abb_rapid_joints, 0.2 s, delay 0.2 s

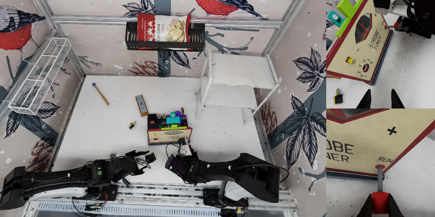R joints 69 83 26 -9 57 39, 218 -135 54, 85 -11 -52, 9 -93 34, 21. L joints -73 47 22 -9 -23 15, 146 60 136, 60 -60 -53, -80 -43 -42, 26. Camera -108 -19 932, 54 2 -84, 4 -100 0
T_ROB_R: MoveAbsJ [68.6,82.7,25.8,-9.4,56.9,39.0], vmax, fine, tool0;
T_ROB_R: g_MoveTo 21.3;
T_ROB_L: MoveAbsJ [-72.6,47.3,22.4,-9.3,-22.7,14.8], vmax, fine, tool0;
T_ROB_L: g_MoveTo 26.2;

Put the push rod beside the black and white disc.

T_ROB_R: MoveAbsJ [63.9,83.9,25.8,-0.3,54.2,30.9], vmax, fine, tool0;
T_ROB_R: g_MoveTo 0.0;
T_ROB_L: g_MoveTo 25.6;
